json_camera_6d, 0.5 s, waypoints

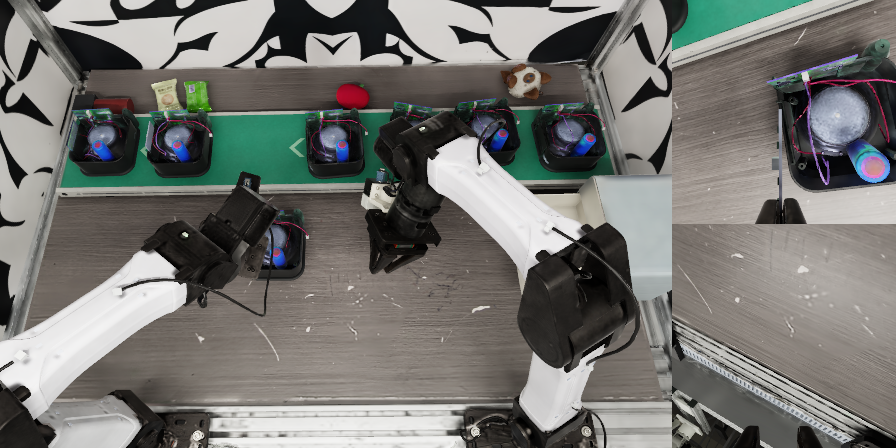R 71 64 776, -32 72 62, 90 1 44, 17. L -162 31 814, -7 -9 99, 96 27 10, 1. Camera 881, -2 -41 -91
{"right": {"position": [0.071, 0.064, 0.776], "rotation": [-0.313, -0.698, 0.644, 0.896, 0.008, 0.445], "gripper": 0.017}, "left": {"position": [-0.162, 0.031, 0.814], "rotation": [0.279, -0.958, -0.064, 0.958, 0.272, 0.096], "gripper": 0.001}}

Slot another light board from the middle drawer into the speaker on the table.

{"right": {"position": [0.071, 0.064, 0.776], "rotation": [-0.313, -0.697, 0.645, 0.896, 0.009, 0.444], "gripper": 0.017}, "left": {"position": [-0.170, 0.028, 0.836], "rotation": [0.028, -0.998, 0.049, 1.000, 0.027, -0.012], "gripper": 0.000}}
